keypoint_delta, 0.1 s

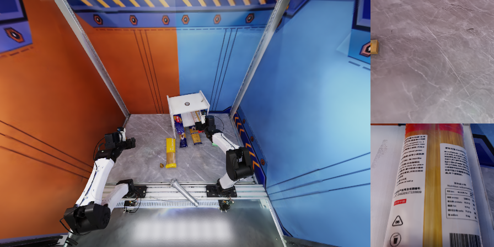R 126 686 593, -22 48 85, 97 0 26, 87. L -414 679 409, -11 69 72, 99 0 15, 87. Camera 890, 0 76 65, 100 1 0

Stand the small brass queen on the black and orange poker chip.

R510474460507516492498517490 L500500500
